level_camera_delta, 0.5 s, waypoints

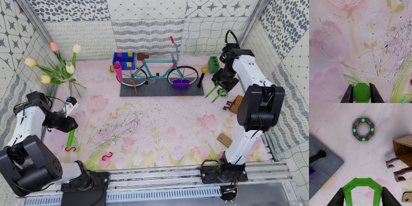R 330 724 524, 8 99 13, 68 4 -73, 48. L -384 755 332, 21 95 23, 92 -11 -38, 20. Camera 858, -1 86 51, 100 1 0

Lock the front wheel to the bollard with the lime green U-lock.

R534514525508551506456 L551486529543537487480
